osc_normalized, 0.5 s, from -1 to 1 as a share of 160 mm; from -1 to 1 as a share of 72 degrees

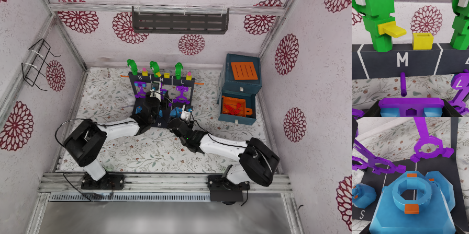R 287 -55 141, 82 20 -54, -1 -93 -37, 74. L 409 33 205, 95 -21 -21, -21 -98 4, 63. Camera -150 -33 972, 48 -1 -88, 0 -100 2

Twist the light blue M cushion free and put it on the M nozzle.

[0.005, 0.002, 0.008, 0.002, -0.001, 0.002, 0.31, -0.010, -0.001, -0.003, -0.001, 0.003, 0.002, 0.52]
